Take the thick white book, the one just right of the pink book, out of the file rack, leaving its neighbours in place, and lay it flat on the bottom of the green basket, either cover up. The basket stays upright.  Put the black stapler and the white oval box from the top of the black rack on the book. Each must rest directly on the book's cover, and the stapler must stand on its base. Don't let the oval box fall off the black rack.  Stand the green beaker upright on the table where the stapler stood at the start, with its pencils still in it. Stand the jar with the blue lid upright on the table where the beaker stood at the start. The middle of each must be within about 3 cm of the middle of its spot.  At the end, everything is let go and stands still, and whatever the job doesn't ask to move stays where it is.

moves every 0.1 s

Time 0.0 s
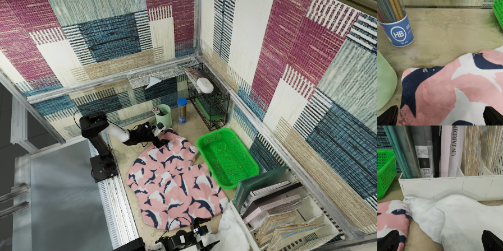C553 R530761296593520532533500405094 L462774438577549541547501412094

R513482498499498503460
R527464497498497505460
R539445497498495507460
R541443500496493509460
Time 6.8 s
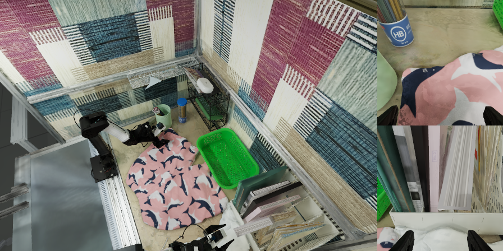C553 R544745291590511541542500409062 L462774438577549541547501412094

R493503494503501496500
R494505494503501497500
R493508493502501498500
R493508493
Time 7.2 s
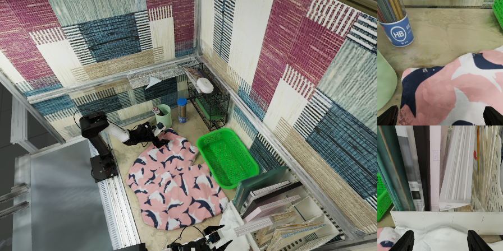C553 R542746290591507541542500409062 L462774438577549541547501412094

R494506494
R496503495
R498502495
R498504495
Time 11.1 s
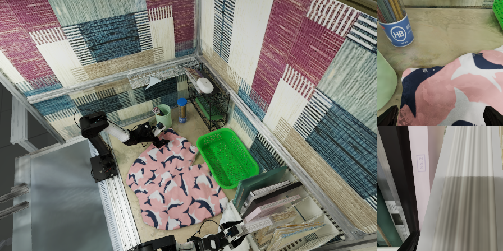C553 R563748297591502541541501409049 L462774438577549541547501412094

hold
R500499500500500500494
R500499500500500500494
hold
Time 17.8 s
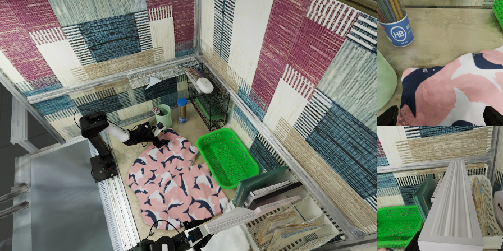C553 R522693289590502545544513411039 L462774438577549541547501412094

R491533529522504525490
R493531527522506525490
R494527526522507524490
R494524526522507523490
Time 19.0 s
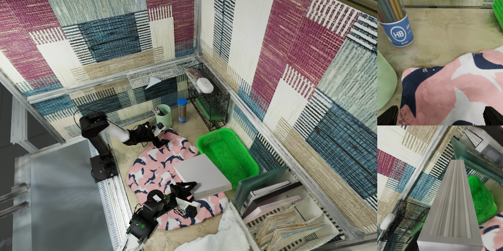C553 R508700326585516551514585449039 L462774438577549541547501412094

R512516528515506515490
R516517527513505514490
R521519528511504515490
R525519535511504515490
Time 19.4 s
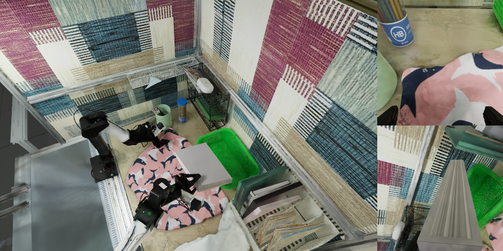C553 R512702335584519550501593462039 L462774438577549541547501412094

R529524537509503516490
R531528535508502516490
R533528534507501517490
R526527526504500514490
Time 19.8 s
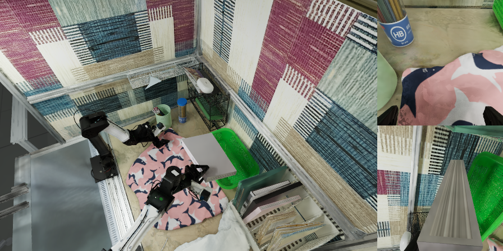C553 R521705346583524550489596473039 L462774438577549541547501412094

R525530526503500515490
R525535527501499516490
R531540532501500517490
R525541525499500516490
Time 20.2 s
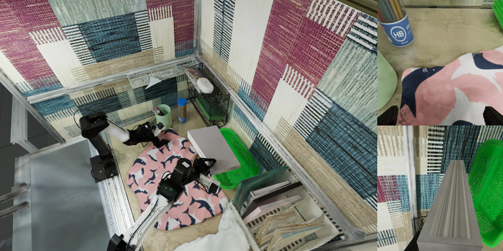C553 R529707354581527552479596481039 L462774438577549541547501412094

R524547522497500516490
R525549521496500517490
R531549523496500517490
R526547518495500515490
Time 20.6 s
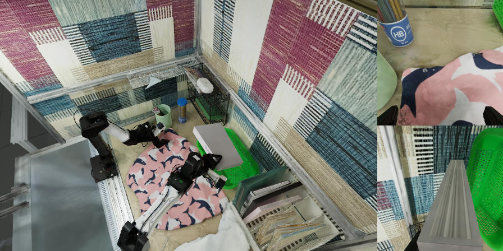C553 R536711361578533552471594484039 L462774438577549541547501412094

R524553515493500516490
R524557514491500517490
R528559517491500517490
R523557511491501516490
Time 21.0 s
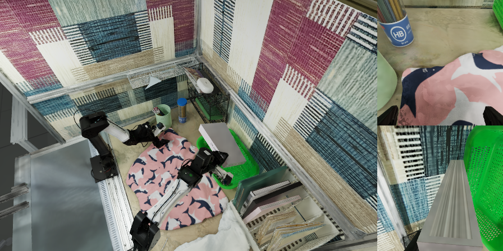C553 R544717367575540552463591484039 L462774438577549541547501412094

R520564508490501516490
R519567507490500515490
R523569510491500515490
R519563506491500513490
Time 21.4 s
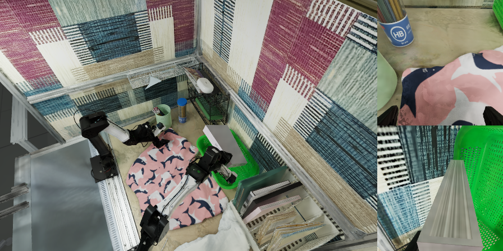C553 R552728372572549550454587481039 L462774438577549541547501412094

R516568503491500512490
R512570501492500510490
R513571503494500508490
R511564502494500507490
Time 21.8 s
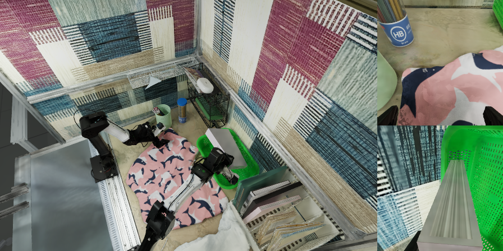C553 R556738374570553548451585479039 L462774438577549541547501412094

R511565500495500507490
R510564499495500507490
R509562499495500506490
R508559498495500506490
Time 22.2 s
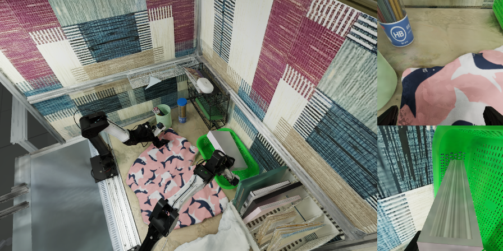C553 R558746375570553548450584479039 L462774438577549541547501412094

R506557497494500506490
R505554496494500506490
R505552496495500506490
R504551495494500506490
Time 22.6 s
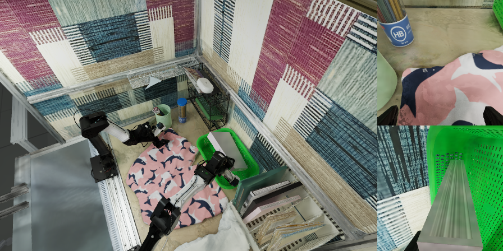C553 R559750376570552549451585480039 L462774438577549541547501412094

R504552494494500507490
R503553494494500507490
R503554493493500507490
R502552493493500507490
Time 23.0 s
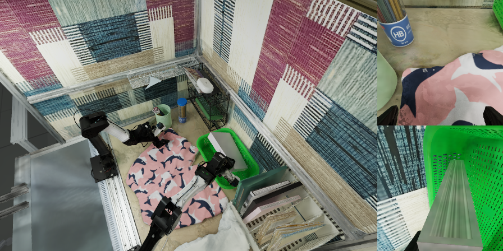C553 R560752376570552549451585480039 L462774438577549541547501412094

R502549493493500507490
R501546492494500507490
R501544492494500507490
R501544492494500507490
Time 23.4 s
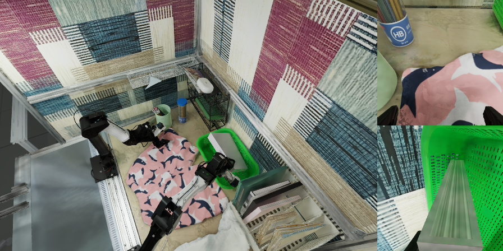C553 R560753376570552549451585480039 L462774438577549541547501412094

R501544492493500507490
R500541492493500506490
R498534493494500505490
R497518496496500503490
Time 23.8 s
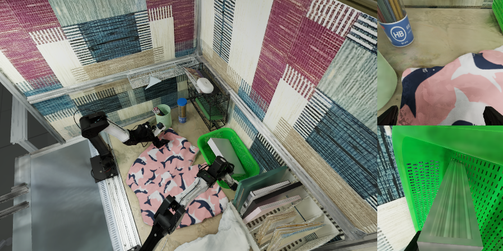C553 R560764374567558546446581477039 L462774438577549541547501412094

hold
R498500499
R498500499
R498500499
R498500499
hold
R499500498
R499500498
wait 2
R497500497497499504515
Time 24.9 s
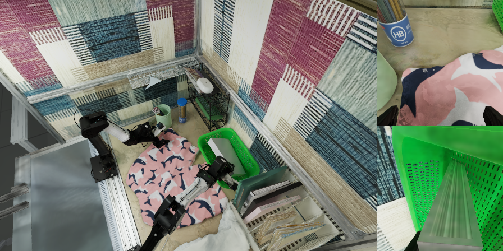C553 R560764374567558546446581476040 L462774438577549541547501412094

R495501496496499507515
R493501495495499509511
R494499497497500509500
R494501497498501510500
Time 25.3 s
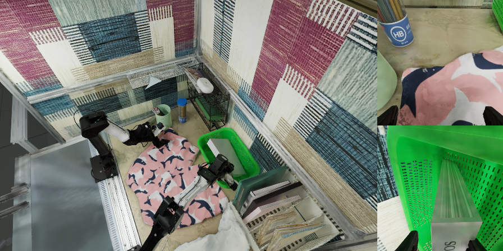C553 R558762373562566543441575470052 L462774438577549541547501412094

R493505496498501511500
R492509495497501512500
R492511494496502513500
R492510494497502513500
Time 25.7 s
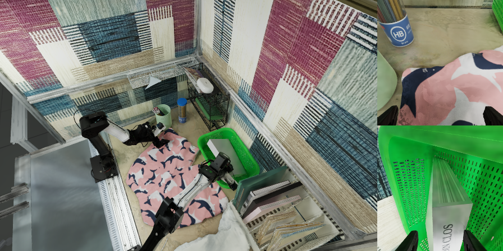C553 R555761371556573540435568467052 L462774438577549541547501412094

R491509494497502513500
R493510495498502510500
R496512497499502507500
R497516498499502505500 L490490495499496502466
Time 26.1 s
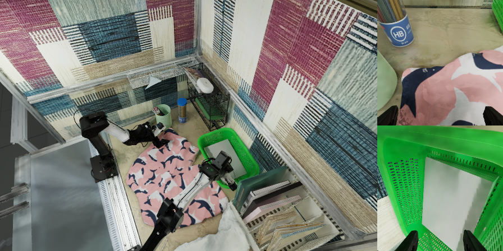C553 R553759370550578538429562465052 L462774438576550541547501412086

R500515500500502504500 L479481490497492503466
R501514502501502503500 L471472486496489504483
R498498501502502502500 L459471486494483507500
R494480499 L449480487491478512500
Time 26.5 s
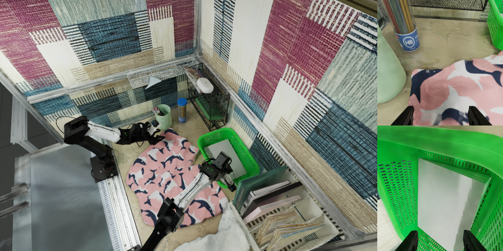C553 R552761369547580536427559465052 L456761432574548546554498416061

R490463495 L446489495490475515500
R487450492502500498500 L445493503490473515500
R489459492 L456505506492478513500
R486458482502498495500 L460510508493479512500
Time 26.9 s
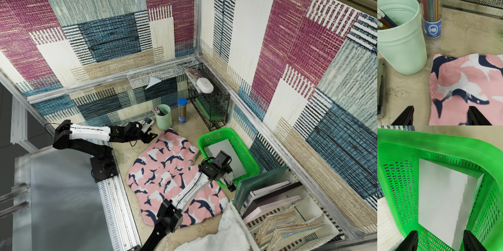C553 R550757366546582535426557465052 L444756432559558556570497429061

R484453474503496490500 L463509510494479510500
R485453471503495488500 L468501510495481507500
R490448473506493484500 L472496512497482504500
R496452473507492481500 L473497513497482503500
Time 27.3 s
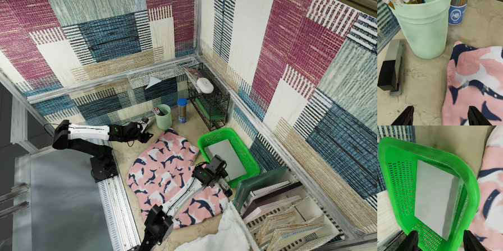C553 R542749356548580535430559460052 L437758434546565560580498440061

R494462467505491481500 L472498514497481503500
R497467477505492484500 L477497512498484503500
R497464480506491483500 L478497512498485503500
R495462478506491482500 L477498513498484503500
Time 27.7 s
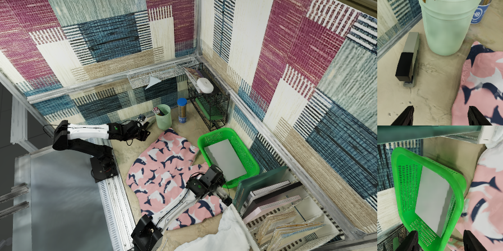C553 R540746347552576538438565456052 L432758436538567564587498451061

R490465471504490482500 L475500515498483504500
R493465476505492484500 L478500512498485504500
R496464482505492484500 L480499510499487504500
R496469486505492485500 L482498509499488503500
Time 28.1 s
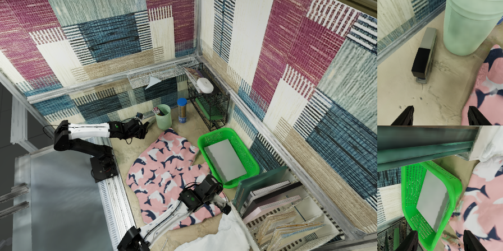C553 R536741337557570542448571453052 L427759439528570566593498462061

R494475486504493487500 L483497509499489503500
R495477487504494488500 L485497508500490503500
R496476491504495489500 L487497507500492503500
R497476493504495489500 L488497506500493503500
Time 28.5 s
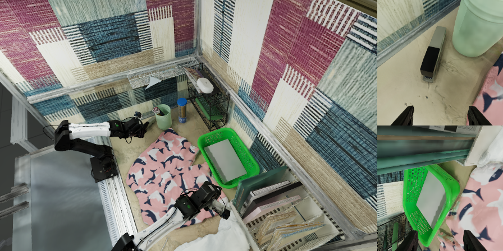C553 R534739331559567546455574450052 L424759441522572566595498470061

R497478494504496490500 L488497506500493503500
R498479494504496491500 L489496506501493503500
R498480494504496491500 L489497506501494503500
R498480494504496491500 L489497506501494503500
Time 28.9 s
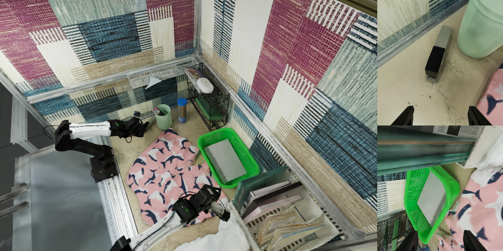C553 R533738329560565547458575449052 L423760442519572566596499474061

R497481496503497492500 L490496505501494502500
R498481499504498493500 L492496504501495502500
R499482501504498493500 L493496504501496502500
R500483501504498493500 L493496504501497503500
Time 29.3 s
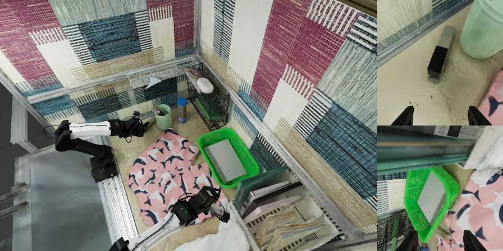C553 R533737328560564548460576449052 L422760442518573566597498476061

R500483501504499493500 L493496504501497503500
R500483501504499494500 L495496503501498502500
R500484501503499495500 L496498501
R501489501502499496500 L497500500
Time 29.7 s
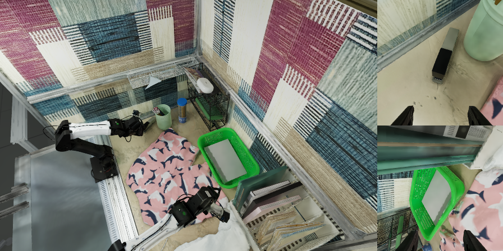C553 R533733328562560550464579450052 L421759443515572567597501477061

R501496501
hold
R500502500
R499502499
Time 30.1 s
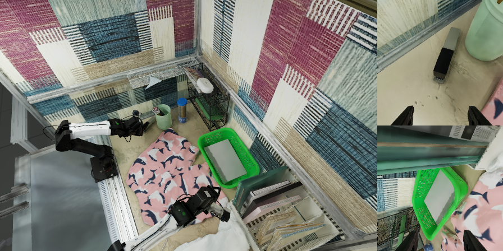C553 R533732328563559551465580451052 L420759443515572567597501478061

R499502499
R499502499
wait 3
L504508512502506499500
L507516524503511499500
L510522528503515499500
L517525528502521499500
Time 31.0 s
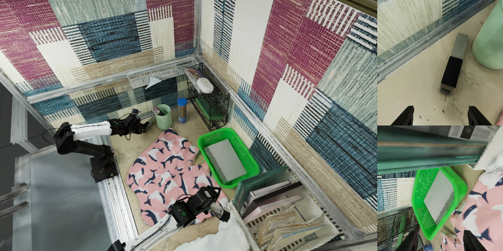C553 R533733328563559551465580451052 L418763451516571569597502476061

L525524530503525498500
L526522528504525497500
L527521523504524496500
L527518518505521495500
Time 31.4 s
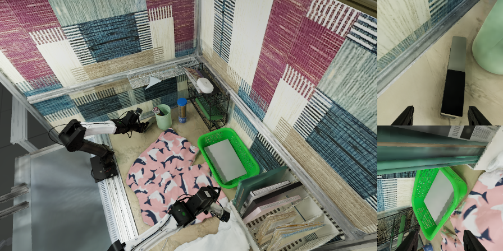C553 R533733328563559551465580451052 L420771459524571566593502463061

L524516515505518495500
L520512509504514496500
L517510506503511496500
L514509503503508496500
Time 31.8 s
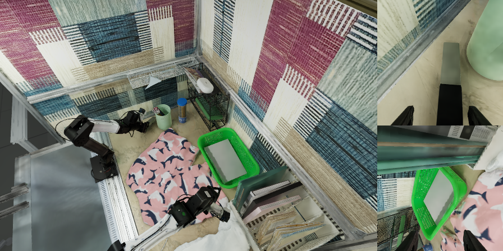C553 R533733328563559551465580451052 L424775464533568565589502454061

L511512501501507497500
L508514499500506498500
L508513500500505498500
L507513499501504498500
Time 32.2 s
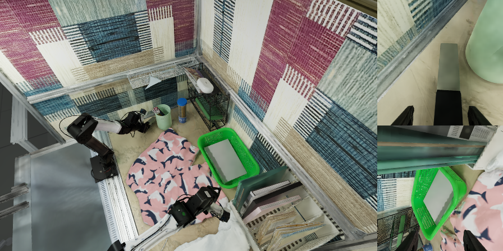C553 R533733328563559551465579450052 L425778465534568565588501452061

L507513499500504499500
L506512498500504499500
L506508498500504498490
L505506497501504498490
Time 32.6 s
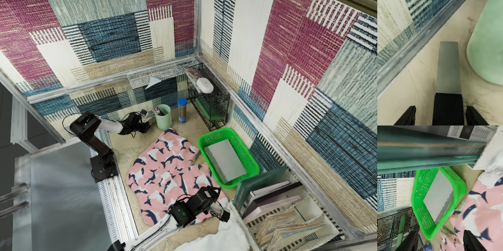C553 R533733328563559551465579450052 L426780466534568565588501452054

L505505496500504499494
L504506495500504499500
L504506495499504500500
L504507495499505499500
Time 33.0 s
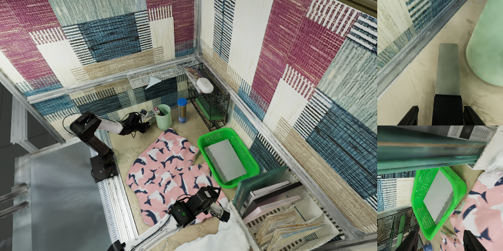C553 R533733328563559551465579450052 L426780466535567566588501452051

L503506495499504500492
L503504496499503500492
L502501499500502500495
hold
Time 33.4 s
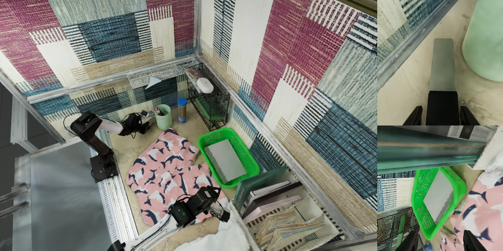C553 R533733328563559551465579450052 L427782465537567564586500449043

hold
hold
L499500500500499500492
L499500500500499500492
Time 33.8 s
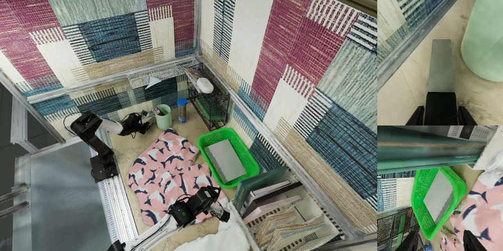C553 R533733328563559551465579450052 L427781465538567564586500449039

hold
hold
hold
hold
L500500500500500500465
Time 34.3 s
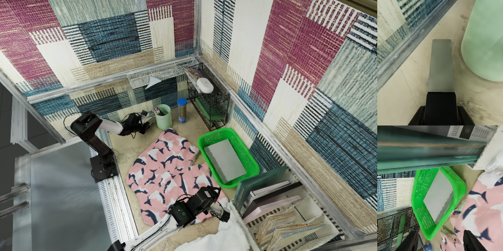C553 R533733328563559551465579450052 L427782465538567564586500449031

L500500500500500500465
L500500500500500500475
L500500500500500500475
L500500500500500500475
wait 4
L491485491
L483470483
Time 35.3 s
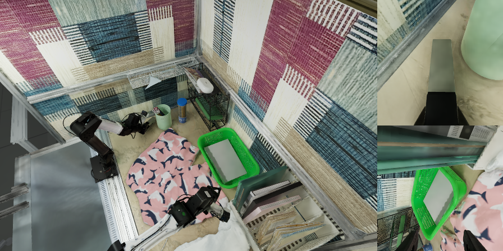C553 R533733328563559551465579450052 L426781463537569563586501449026

L479457473
L482445473502501498490
L498444466504503496490
L511448458504505497490
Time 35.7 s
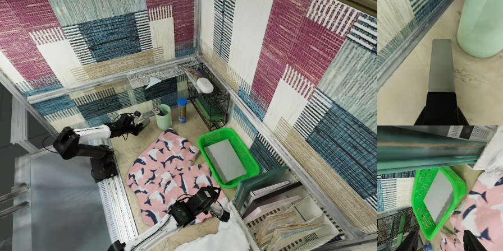C553 R533733328563559551465579450052 L420770451539569561584501446026

L522453459504506496490
L521454468505503495490
L517454478506499494490
L511458491507495494490
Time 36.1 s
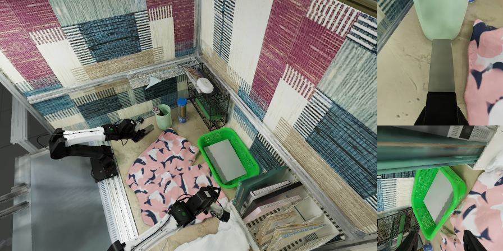C553 R533733328563559551465579450052 L427764435545572554576502435026

L517456493508496492490
L525453493509497490490
L532451490509498490490
L528454495508498489490
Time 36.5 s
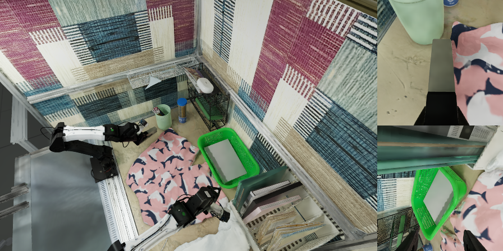C553 R533733328563559551465579450052 L433759428547571552572503430026

L530456499507497488490
L534457501507497488490
L543456498507499489490
L538457499507499488490
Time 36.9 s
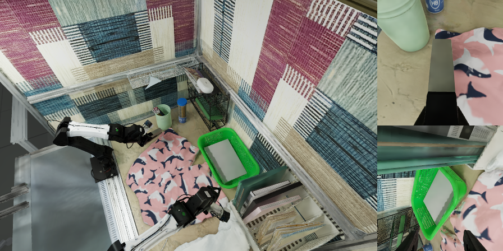C553 R533733328563559551465579450052 L441756423549571551569505428026

L540455501507499486490
L544454503507500485490
L552453502507501485490
L546454502506501485490
